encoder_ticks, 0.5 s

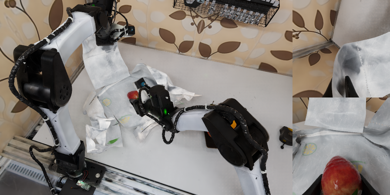R joints 54 130 75 31 -4 -1, 338 191 54, 47 78 -41, 85 -52 -1, 54. L joints 2 102 97 -45 -15 74, 474 364 236, 61 29 -74, -68 -28 -67, 13. Camera -117 3 710, 57 18 -80, 30 -95 0
2665,3530,2907,2396,2004,2034,54,2076,3205,3155,1534,1877,2894,13

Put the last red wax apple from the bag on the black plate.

2663,3377,2818,2319,2013,2036,48,2076,3205,3155,1535,1877,2894,6
